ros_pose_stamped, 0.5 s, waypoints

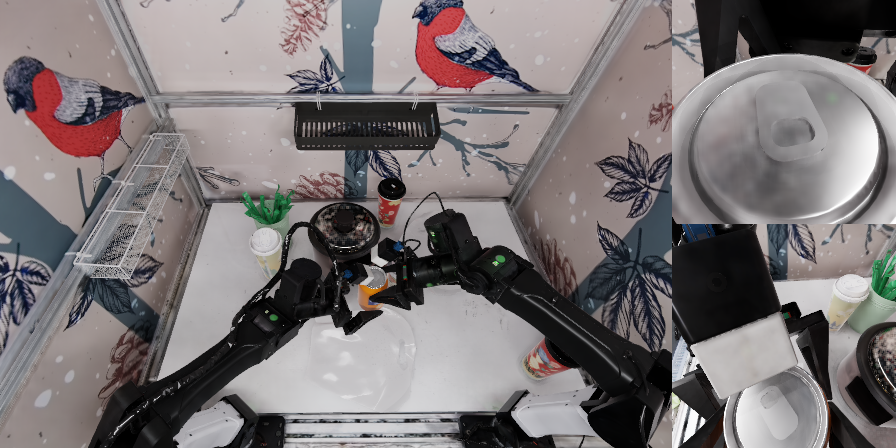R 233 0 300, 8 84 -54, 99 -10 -1, 62. L 234 13 250, 32 -89 -34, -95 -32 -5, 89. Camera -105 87 908, 63 0 -77, 0 -100 0
right_pose: {position: {x: 0.2325, y: 0.0004, z: 0.2999}, orientation: {x: -0.654, y: -0.586, z: -0.352, w: 0.325}}
right_gripper: {position: 0.0624}
left_pose: {position: {x: 0.2344, y: 0.0129, z: 0.2502}, orientation: {x: 0.656, y: -0.488, z: 0.480, w: 0.317}}
left_gripper: {position: 0.0894}

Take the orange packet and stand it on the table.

right_pose: {position: {x: 0.2323, y: 0.0004, z: 0.3000}, orientation: {x: -0.653, y: -0.586, z: -0.352, w: 0.325}}
right_gripper: {position: 0.0219}
left_pose: {position: {x: 0.2348, y: 0.0126, z: 0.2521}, orientation: {x: 0.654, y: -0.488, z: 0.482, w: 0.318}}
left_gripper: {position: 0.0495}
